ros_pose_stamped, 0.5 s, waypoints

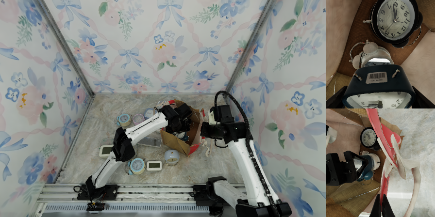R 242 -253 247, 47 19 -86, -9 -96 -26, 4. L 308 -139 134, 18 -27 -95, 5 -96 28, 87. Camera -120 -42 884, 63 0 -78, 0 -100 0
right_pose: {position: {x: 0.2424, y: -0.2526, z: 0.2472}, orientation: {x: -0.962, y: 0.075, z: -0.237, w: 0.116}}
right_gripper: {position: 0.0035}
left_pose: {position: {x: 0.3079, y: -0.1387, z: 0.1338}, orientation: {x: 0.986, y: 0.040, z: 0.088, w: 0.138}}
left_gripper: {position: 0.0874}

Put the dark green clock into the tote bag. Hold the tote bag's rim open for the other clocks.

right_pose: {position: {x: 0.2425, y: -0.2525, z: 0.2473}, orientation: {x: -0.962, y: 0.075, z: -0.237, w: 0.116}}
right_gripper: {position: 0.0000}
left_pose: {position: {x: 0.3101, y: -0.1385, z: 0.1165}, orientation: {x: 0.988, y: 0.044, z: 0.080, w: 0.124}}
left_gripper: {position: 0.0461}
